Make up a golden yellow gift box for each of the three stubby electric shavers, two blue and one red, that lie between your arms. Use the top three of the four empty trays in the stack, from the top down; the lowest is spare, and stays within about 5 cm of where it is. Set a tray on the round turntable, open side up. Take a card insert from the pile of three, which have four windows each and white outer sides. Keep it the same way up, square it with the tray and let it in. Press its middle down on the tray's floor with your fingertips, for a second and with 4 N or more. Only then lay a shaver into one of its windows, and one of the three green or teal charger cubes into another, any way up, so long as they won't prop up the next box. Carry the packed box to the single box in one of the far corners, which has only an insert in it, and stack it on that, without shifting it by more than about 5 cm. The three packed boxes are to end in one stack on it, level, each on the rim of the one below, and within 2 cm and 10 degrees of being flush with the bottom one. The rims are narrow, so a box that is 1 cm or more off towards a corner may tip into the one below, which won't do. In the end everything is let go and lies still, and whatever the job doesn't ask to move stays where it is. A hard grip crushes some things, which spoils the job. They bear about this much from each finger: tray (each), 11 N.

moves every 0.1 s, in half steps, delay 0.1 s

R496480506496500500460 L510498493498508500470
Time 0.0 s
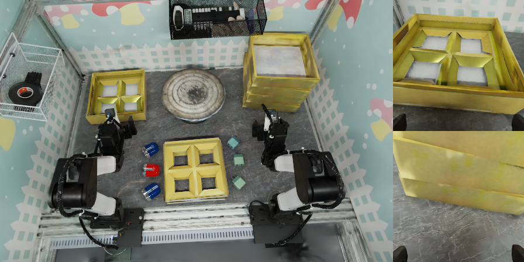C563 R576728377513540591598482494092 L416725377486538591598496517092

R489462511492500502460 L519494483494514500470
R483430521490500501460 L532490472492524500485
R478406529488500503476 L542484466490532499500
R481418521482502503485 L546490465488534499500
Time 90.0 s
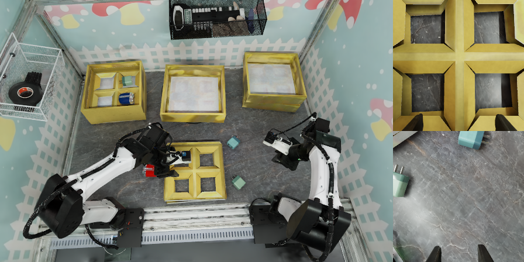C563 R574715330464590523551499586028 L481726324550587501503499400062

L508516498
L514532499
L522550499
L526554508
L525540514
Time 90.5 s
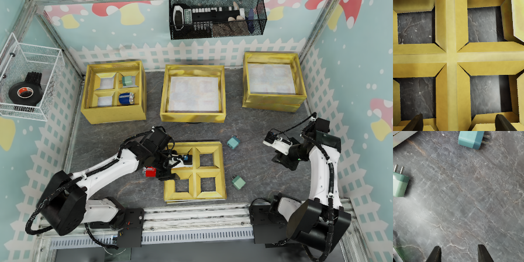C563 R574715330464590523551499586028 L482732321549587498500498400062

L523530519504494496500
L521524521506494496500
L517526519504494498500
L513522515504494500500
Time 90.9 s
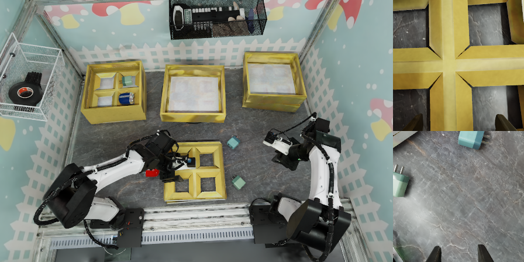C563 R574715330464590523551499586028 L485737321550586498500498400062

L511518515504494500500
L511518515504494500500
L509520515502492500500
L507522512502492502500
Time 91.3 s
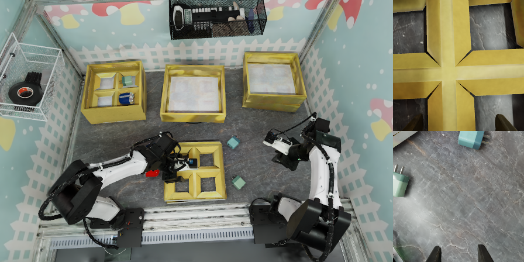C563 R574715330464590523551499586028 L487740322551586498499498400062

L505520512502492502500
L505514512504494502500
L501510514504494502500
L499506514504494502500
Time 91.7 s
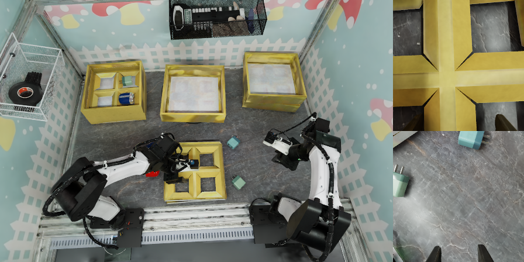C563 R574715330464590523551499586028 L488742322551586498499498400062

L497506512502492502500
L497508512502492504500
L497508512502492504500
L497506510502494504500
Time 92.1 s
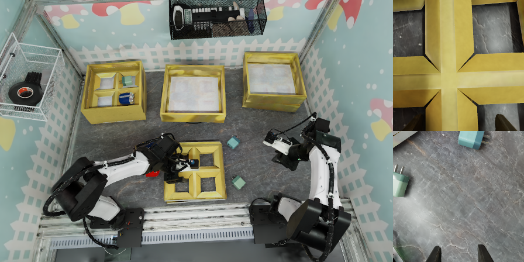C563 R574715330464590523551499586028 L488742322551586499500499400062

L500502508
L500500506
hold
hold
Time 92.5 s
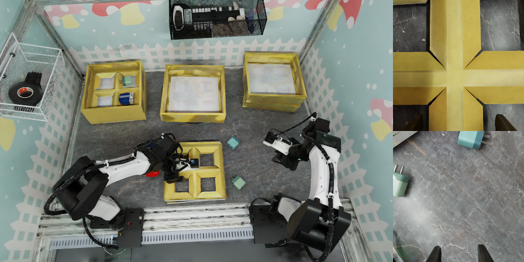C563 R574715330464590523551499586028 L488743323550587500502499400062

L502496502
L502496502
L502496502
L502496502
L502496502
L502496502
L502496502
L502496502
L502498500
hold
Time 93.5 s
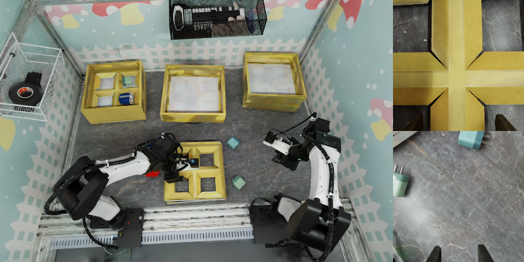C563 R574715330464590523551499586028 L488743323550587501502500400062

hold
hold
L500500498500500500481
L500500498500500500481
L500500498500500500489
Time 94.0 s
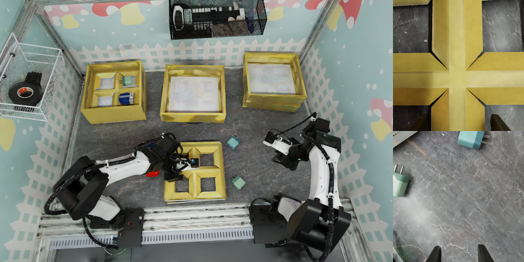C563 R574715330464590523551499586028 L488743323550587501502500400050

hold
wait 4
L498476500
L496454500
L494414496500496498500
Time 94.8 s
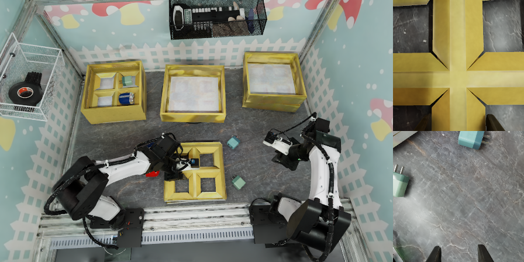C563 R574715330464590523551499586028 L488742323550587500502499400046

L494384494500494496500
L493364484500486498500
L492360471496478502500
L488366471494468504500
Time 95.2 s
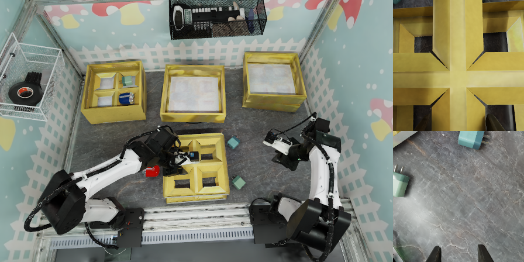C563 R574715330464590523551499586028 L490719323555584506506504400046

L483370481490458505500
L481394511490446507500
L484414535489440509500
L484446559489438511500
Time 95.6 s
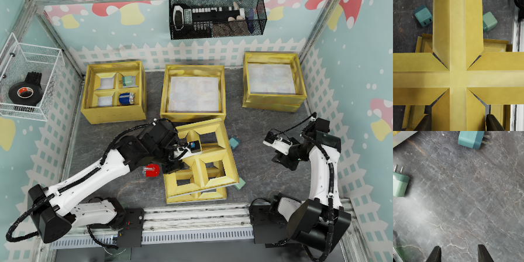C563 R574715330464590523551499586028 L491699322555583515522503403046

L487468575489436511500
L486490557491454509500
L486492565496454506500
L487488579498450504500
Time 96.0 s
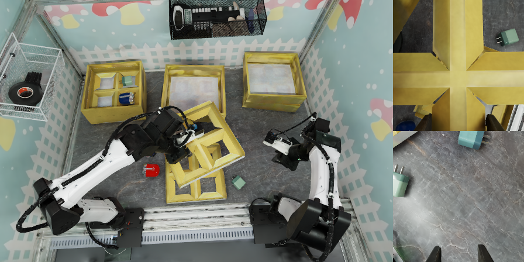C563 R574715330464590523551499586028 L491694330546585523545500411045

L492486572500458502500
L495488580502456502500
L493490584502452502500
L496488574502460500500
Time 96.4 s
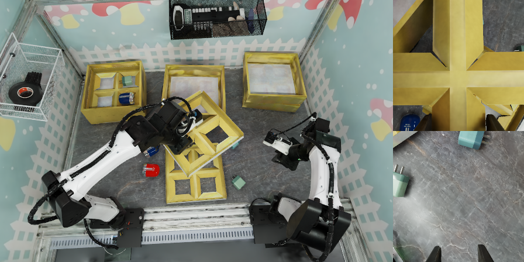C563 R574715330464590523551499586028 L491692340540587530562499421045

L493488582502456500500
L491490588502452500500
L493488578504458500500
L491492584504454500500
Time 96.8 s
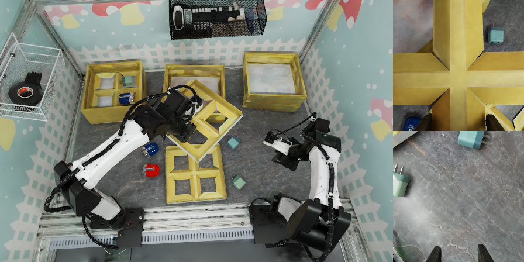C563 R574715330464590523551499586028 L493691351534587537576498435045

L489494587502452502500
L489492577504458500500
L487498583504454502500
L485502585502452504500
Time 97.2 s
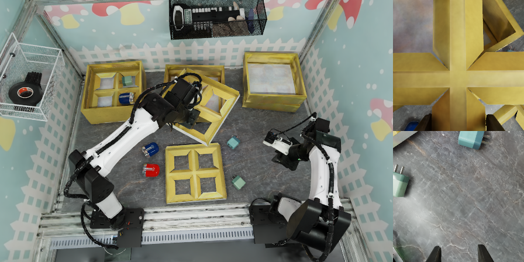C563 R574715330464590523551499586028 L494690361527586543587498450045

L487496575502458502500
L483506581502454502500
L479514581500450506500
L482510573502458504500
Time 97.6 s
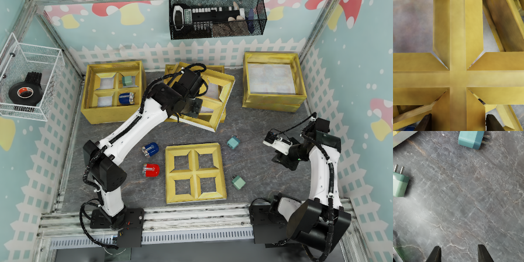C563 R574715330464590523551499586028 L495690372519586547594497467045

L483526577500458506500
L478536569498458508500
L482534573500458506500
L480544559500468508500
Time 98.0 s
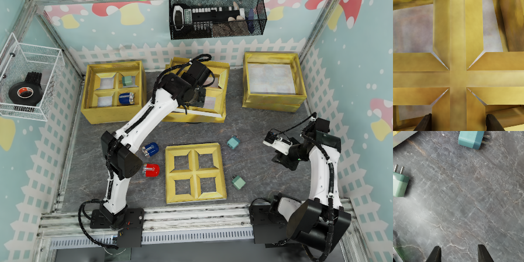C563 R574715330464590523551499586028 L498693385510586550599496486045

L477546541500476508500
L480538531500484508500
L482530529504488506500
L484530531504490506500
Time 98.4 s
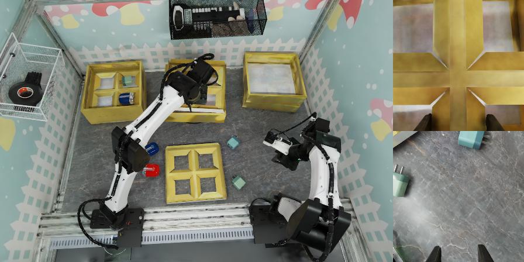C563 R574715330464590523551499586028 L497698387506587549600498493045

L486530531504490506500
L486532531504490506500
L486536531504492506500
L486534531504492506500
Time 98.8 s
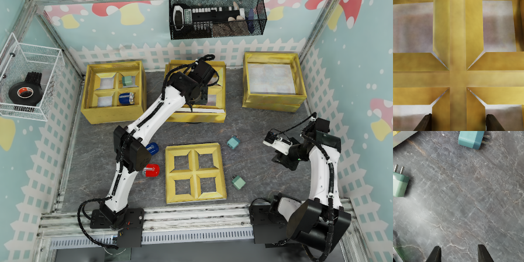C563 R574715330464590523551499586028 L498700389505587549600497494045

L484532529504492506500
L484526527504492506500
L483524523504492506500
L481524523502492508500
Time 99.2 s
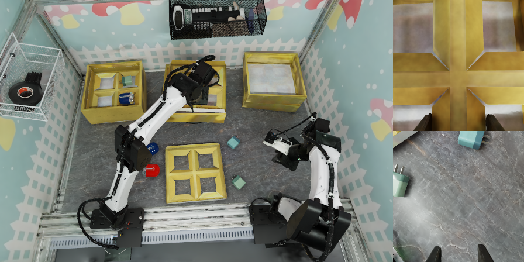C563 R574715330464590523551499586028 L499701390506587550600497494045

L481522521502492508500
L481520521502492508500
L483514517502494506500
L489502511
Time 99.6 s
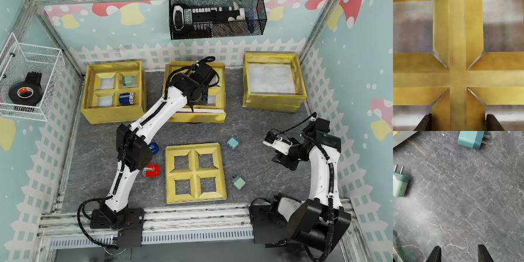C563 R574715330464590523551499586028 L497705391502587549600500496045

L496494506
L502494502
L504494500
L504496500
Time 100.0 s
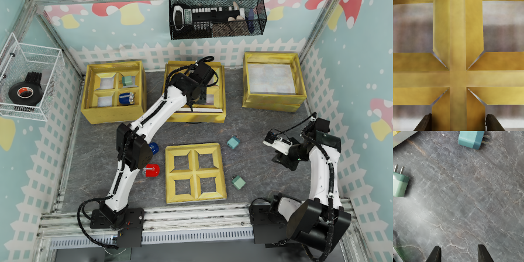C563 R574715330464590523551499586028 L496705392500587550600501497046

L504496500
L502496500
L502496500
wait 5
R485504489498506498535 L504508500
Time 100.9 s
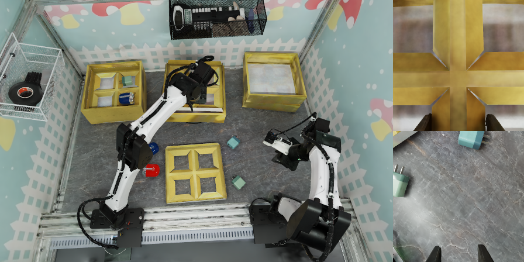C563 R574715330464590523551499586028 L496704393501586550600501497046

R469510478496510496535 L504514504
R450516461494518492518 L504516504
R443520454495528490500 L504520502
R448520459493534490500 L502524500
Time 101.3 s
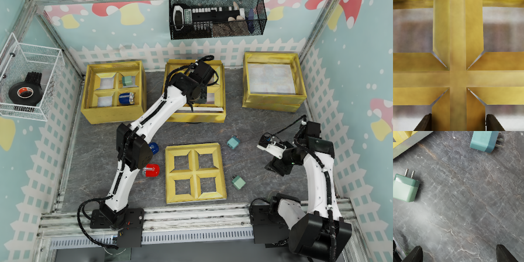C563 R567717325465591522551499586063 L496704393502586551600500497046

R452522463491542489500 L500528498
R454524465491546489500 L498530496
R452526467491550489500 L498528496
R475516486496546492500 L498524496
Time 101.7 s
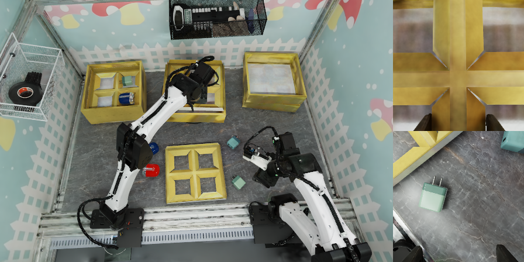C563 R556720315471594519556501583063 L497705394502586551600500497046

R474518494498550494500 L498522496
R468520496502550494500 L496522496
R455524487502542494500 L496522494
R470516500504540498500 L496516494
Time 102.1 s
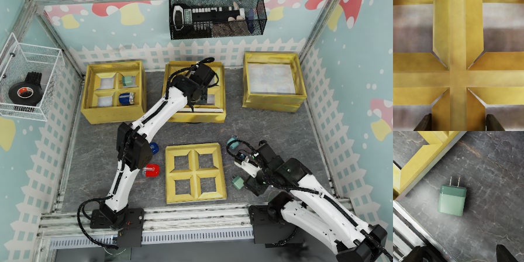C563 R549723308478596516565502576063 L497707394501586551600500497046

R481522519506538500500 L496516494
R486526527510532503500 L494518492
R484528525510520503500 L495518490
R485516523510514503500 L493524488
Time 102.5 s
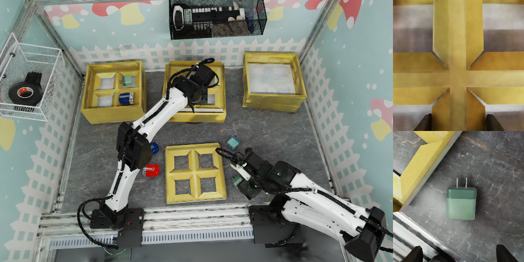C563 R546728307483597516574502567063 L497708395502585552600500498046

R486502525512510505500 L493528486494502502500
R489496523512508505500 L491530483494502502500
R493496520512506503500 L491528481494502502507
R493496518512504503500 L491520479492502500500
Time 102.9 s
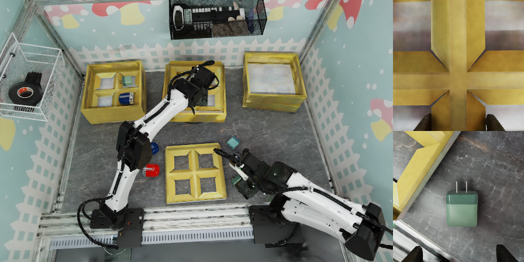C563 R545730307483597517576502565063 L498712396501585553600500498046

R495496518510504501500 L491518477492502502500
R497498514508504500500 L489518477492502502500
R497498510506502500500 L489518477492502502500
R500500506 L489512475492502502500
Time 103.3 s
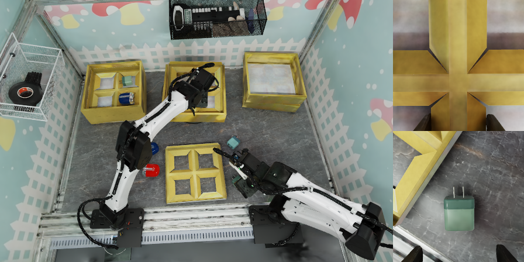C563 R544729309483596521578500563063 L498715396501584553600500498046

L489506477492502502500
L489504477492502502500
L491502477492502502500
L491502477492502502500
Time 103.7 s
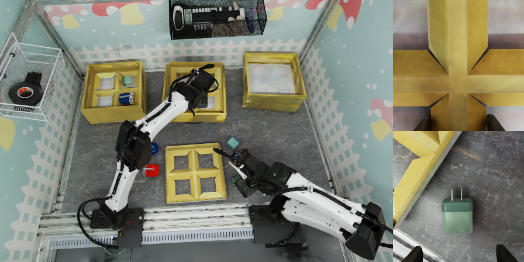C563 R544729310483596522578499563063 L497716396501585553600500498046

L491500479492502502500
L493500482494502500500
L497496490
L498496498
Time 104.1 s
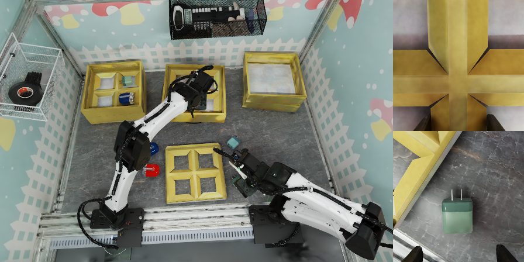C563 R544729310483596522578499563063 L496716393501587550600500497046

L502496504
L502496506
L502496506
L502496506
L502496504
L502496504
L502496504
L504496504
L502496504
L502496504
L502496504
L502496504
L502496502
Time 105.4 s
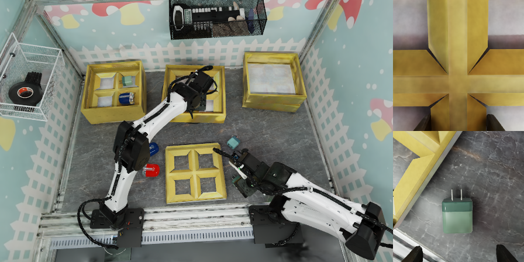C563 R544730310483596522577499563063 L496716392501587550600500497046

hold
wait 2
R498518502 L500498502500500500517
R496538504500496500500 L500498502500500500517
R492550507 L500498502500500500510
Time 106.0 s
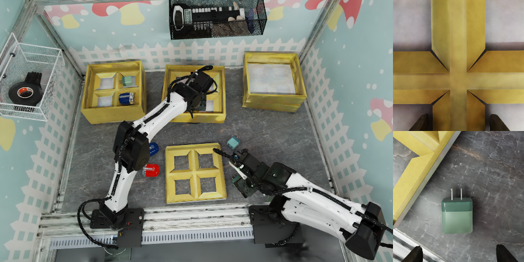C563 R545731309483596522577499564063 L496716393502587550600500497057

R483548513
R477538521504498506500 L500486502
R472534524506500508500 L498472504
R474526524506500508500 L497470516502500502500
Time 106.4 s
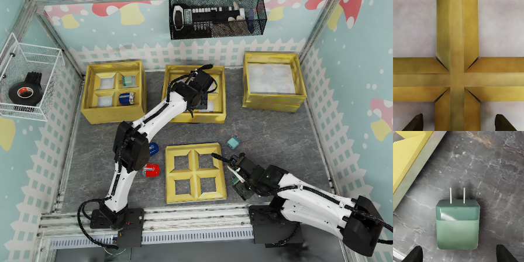C563 R545740309486597519576498565063 L497713394503586552600498497062

R477518523507500508500 L495486520502500504500
R481512521506500508500 L491512519499500510500
R483506519506502508500 L489532517495502514500
R487506515504502506500 L491542515493502514500
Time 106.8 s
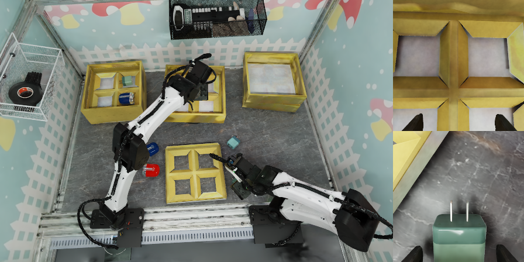C563 R544744310485597519576499566063 L498703398507581558600494498062

R489504511504500504500 L491548513493502514500
R491500509 L491550513495500514500
R494498508 L493548516495500514500
R494498506 L495548520497500512500
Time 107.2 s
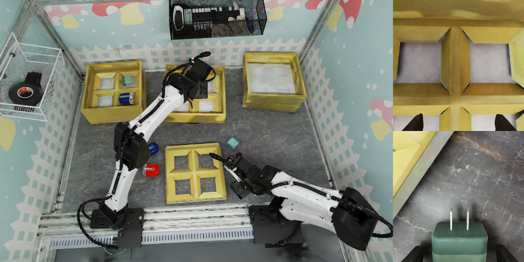C563 R543745311484597520575499566063 L497703400506581558600495497062

R496498506 L495546522497500512500
R496498506 L493546516497500512500
R498500504 L495542512497500510500
L498540508497500510500
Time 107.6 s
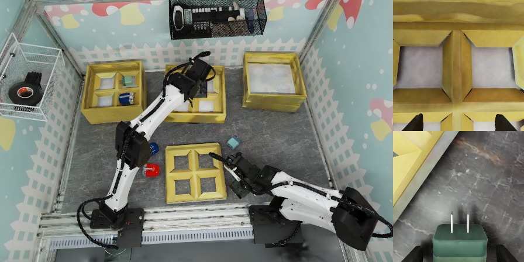C563 R542745312483596521575499566063 L497704401505581559600496497062

L498542508495500510500
L498542506495500510500
L498540504495500510500
L498526502498500506500
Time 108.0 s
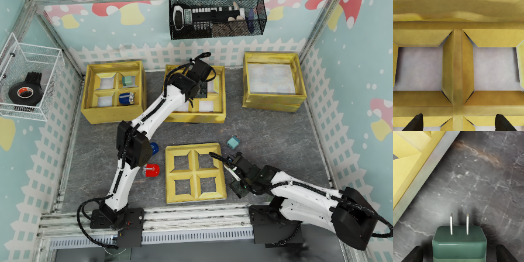C563 R542745312483596521576499565063 L497707402503581558600498497062

L498510500
hold
L500502498
L500500496
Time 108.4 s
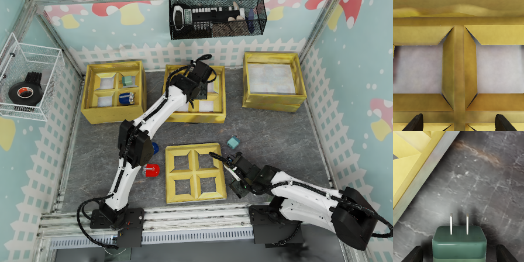C563 R542745312483596521576499565063 L496709403502581558600500497062

hold
hold
hold
hold
L500496498
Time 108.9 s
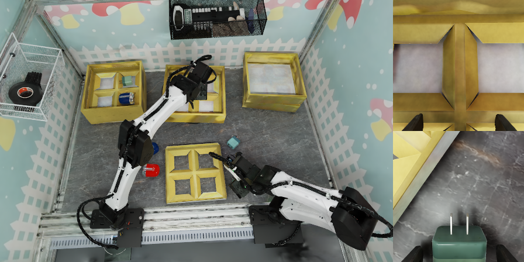C563 R542745312483596521576499565063 L496710403501582558600500497062

L500496498
L500496498
L502492500
L502492500
L500492500
L500492500
L500492500
L502492500
L502492500
L500492500500500498460
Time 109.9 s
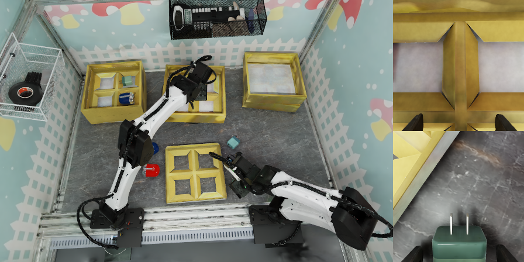C563 R542745312483596521576499565063 L496710403501582557600500497062

L500494500500500498460
L502492500500500498463
L502494500500500498483
L502492500500500498494
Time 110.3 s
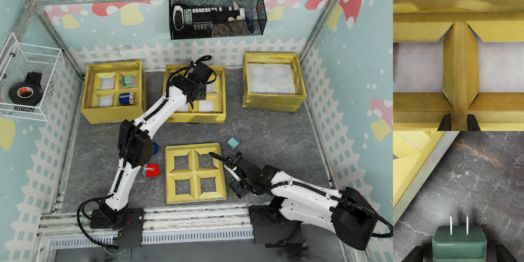C563 R542745312483596521576499565063 L496710403501582557600500497007

L500494500
L500496498
hold
hold
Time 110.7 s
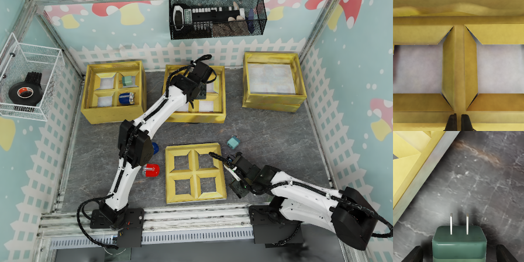C563 R542745312483596521576499565063 L496709403502582558600500497002

hold
L500508498
L502516500
L500526498498500502500
L500534498496500502500
L498544494492500504500
L499546490490502505500
L498542492492500504500
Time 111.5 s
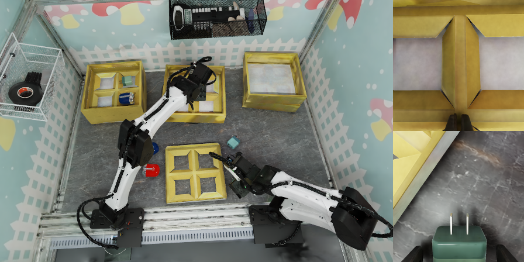C563 R542745312483596521576499565063 L496712402501583556600501497002

L497552490490502505500
L495554488488502507500
L495560486485502509500
L493562484483500509500
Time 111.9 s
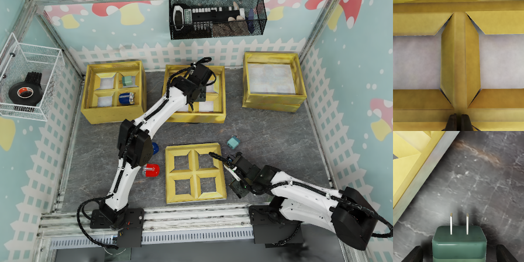C563 R542745312483596521576499565063 L496712402502583555600500497002

L493568482483500509500
L491572479481502511500
L491578477479502513500
L489584475477502513500
L489584475477502513500
L489584475477502513500
L489582477477502513500
L489582477479502513500
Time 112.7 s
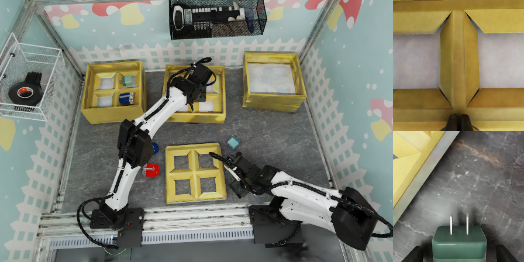C563 R542745312483596521576499565063 L496713401502583555600500496002

L487580477479500513500
L487578477479500513500
L487578479479500513500
L487578479479502513500
L489578479479502513500
L489576479479500513500
L487578479479500513500
L489576479479500513500
L489576479479500513500
L489576479479502513500
L489576479479500513500
L489576479479500513500
L489576479479500513500
L489576479479502513500
L489576479479502513500
L489576479479500513500
L489576479479500513500
L489576479479500513500
L489576479479502513500
R500500500500500500470 L493558488485500509500
